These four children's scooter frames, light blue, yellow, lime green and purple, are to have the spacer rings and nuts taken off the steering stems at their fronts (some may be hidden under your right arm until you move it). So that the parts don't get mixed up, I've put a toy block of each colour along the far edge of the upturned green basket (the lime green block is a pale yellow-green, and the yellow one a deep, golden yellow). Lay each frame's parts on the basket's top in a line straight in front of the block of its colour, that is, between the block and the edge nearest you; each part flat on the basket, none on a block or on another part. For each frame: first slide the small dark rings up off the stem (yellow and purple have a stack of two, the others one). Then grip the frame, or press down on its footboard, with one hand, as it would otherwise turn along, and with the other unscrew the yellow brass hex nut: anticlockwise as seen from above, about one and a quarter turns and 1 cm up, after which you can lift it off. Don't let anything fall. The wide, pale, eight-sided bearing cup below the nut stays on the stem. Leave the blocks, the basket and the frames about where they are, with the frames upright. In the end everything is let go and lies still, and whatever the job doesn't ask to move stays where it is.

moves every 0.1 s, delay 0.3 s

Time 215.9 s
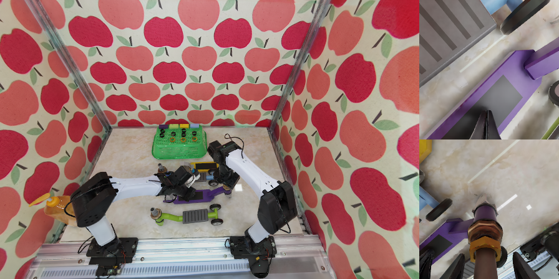C549 R527688345513599497580488441051 L486715346546587516575472440000

R502499502 L462542478490499519500
R501499501 L462541478490499519500
L462542478490498519500
L462542478490499519500
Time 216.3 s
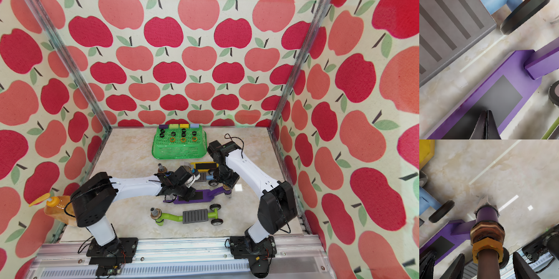C549 R527688345513599498579489440051 L486715346546587516575472440000

L462542478490498519500
L462542478490498519500
R501500500500501501467 L462541478490499519500
R501500501500502501467 L462541478490499519500
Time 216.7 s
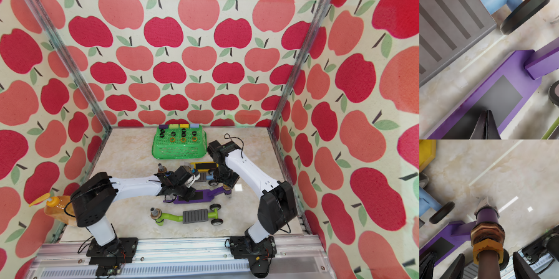C549 R527688346514599499579489440051 L486715346546587516575472440000

R501500501500502501483 L462542478490498519500
R501500501500502500489 L462542478490498519500
R501500501497481500489 L462541478490499519500
R501500501495461500489 L462542478490499519500
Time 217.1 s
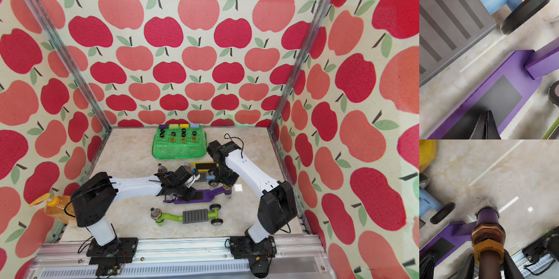C549 R527688346513599499580489440030 L486715346546587516575472440000

R501500501492435500490 L462541478490498519500
R501500501489417500490 L462542478490498519500
R500499501488406501490 L462541478490498519500
R499499501487400501490 L462542478490499519500
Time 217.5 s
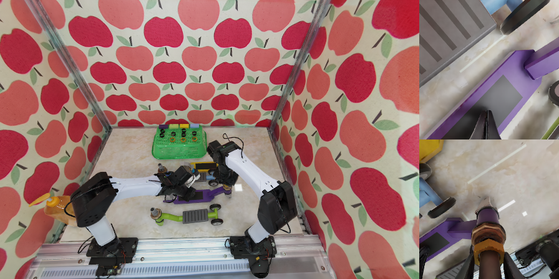C549 R527688346514599499590487458030 L486715346546587516575472440000

R498500501486396502490 L462542478490499519500
R497500501485392502490 L462541478490498519500
R496500501484388502490 L462541478490499519500
R496500500483384502490 L462542478490499519500
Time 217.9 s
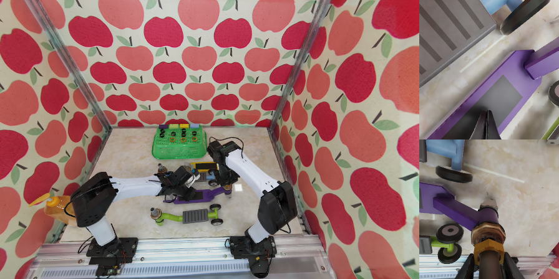C549 R528687346516599500591486539030 L486715346546587516575472440000

R495500500484397502490 L467537481491499517500
R495500499486411503490 L471531483492499515500
R495501498489436503490 L476526486493499513500
R494501497491460504490 L480522489494499511500
